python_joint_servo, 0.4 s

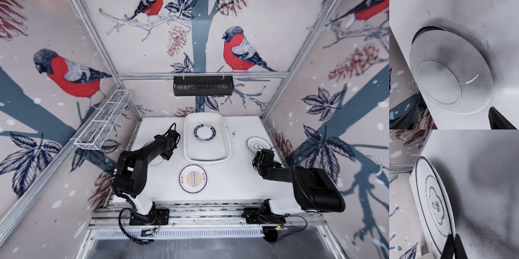R joints -8 89 21 32 14 98, 342 -387 34, 73 -33 -60, -55 22 -80, 4. L joints -16 101 66 -46 -34 12, 353 297 73, 27 52 -81, -36 -73 -58, 83. Camera -50 61 794, 64 0 -77, -1 -100 -1
right.servo_j([-0.131, 1.551, 0.361, 0.551, 0.244, 1.711])
right.gripper.move(0.004)
left.servo_j([-0.280, 1.771, 1.153, -0.794, -0.586, 0.216])
left.gripper.move(0.083)

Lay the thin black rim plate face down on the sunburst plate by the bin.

right.servo_j([0.034, 1.031, 0.357, 0.251, 0.097, 1.497])
right.gripper.move(0.000)
left.servo_j([-0.366, 1.581, 1.195, -1.040, -0.555, 0.155])
left.gripper.move(0.084)
